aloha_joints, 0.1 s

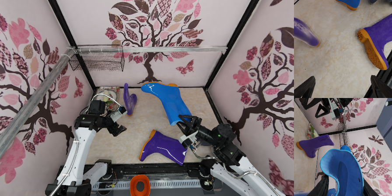R joints 36 29 38 -6 -19 -80, 170 -111 355, 57 82 5, 10 -13 99, 47. L joints -6 61 68 -71 27 43, 218 211 240, 37 -48 -79, -80 -60 -1, 95. Camera -123 60 882, 64 -1 -77, -2 -100 0
[-0.097, 1.070, 1.195, -1.240, 0.470, 0.746, 0.99, 0.630, 0.499, 0.666, -0.113, -0.330, -1.400, 0.50]

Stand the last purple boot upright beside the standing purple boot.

[-0.252, 1.031, 1.117, -1.138, 0.352, 0.506, 0.99, 0.526, 0.508, 0.751, -0.199, -0.267, -1.339, 0.02]
